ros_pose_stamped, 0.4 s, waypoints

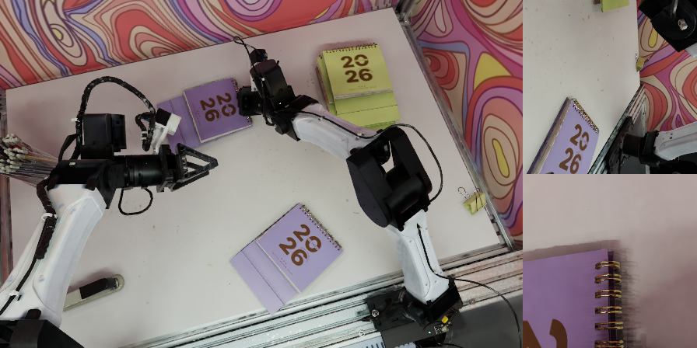R 581 -62 21, 66 37 -66, 8 -90 -43, 15. L 361 57 176, -5 -91 -41, -11 -40 91, 60. Camera 142 4 790, 28 -7 -96, -25 -97 0
right_pose: {position: {x: 0.5814, y: -0.0625, z: 0.0205}, orientation: {x: -0.910, y: 0.042, z: -0.350, w: 0.218}}
right_gripper: {position: 0.0146}
left_pose: {position: {x: 0.3605, y: 0.0571, z: 0.1758}, orientation: {x: 0.837, y: -0.059, z: 0.009, w: 0.545}}
left_gripper: {position: 0.0597}

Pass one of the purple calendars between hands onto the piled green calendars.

right_pose: {position: {x: 0.5738, y: -0.0621, z: 0.0644}, orientation: {x: -0.915, y: 0.031, z: -0.339, w: 0.215}}
right_gripper: {position: 0.0000}
left_pose: {position: {x: 0.3606, y: 0.0571, z: 0.1757}, orientation: {x: 0.836, y: -0.060, z: 0.009, w: 0.545}}
left_gripper: {position: 0.0602}
